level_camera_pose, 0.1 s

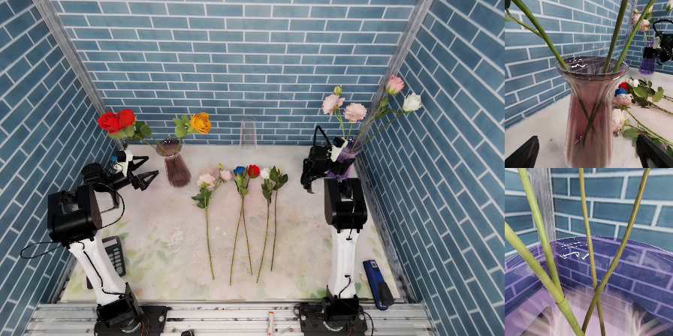R 394 741 689, 88 3 48, 48 -7 -87, 71. L -382 738 619, 79 1 61, 61 -3 -79, 91. Camera 900, 1 77 64, 100 -2 0
R599685422588503548548493413071 L405684405579501561561497421091

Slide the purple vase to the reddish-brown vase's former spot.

R597683424588500548548498412029 L405684405579501561561497421092
